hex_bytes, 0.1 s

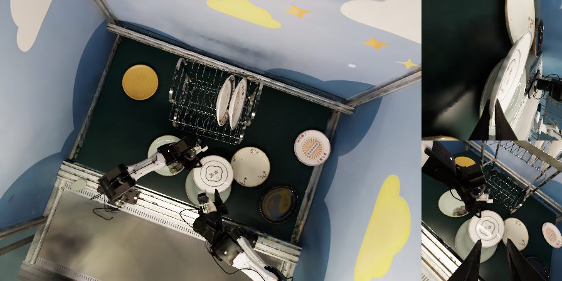R 1 1178 -131, -9 63 77, 92 -25 31, 42. L -59 1406 -18, 62 72 -33, 45 -66 -60, 8. Camera 1457, 0 100 7, 100 0 0

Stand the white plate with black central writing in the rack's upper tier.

7E57C78057DE85A7428E88128A47847827FD80FFFF
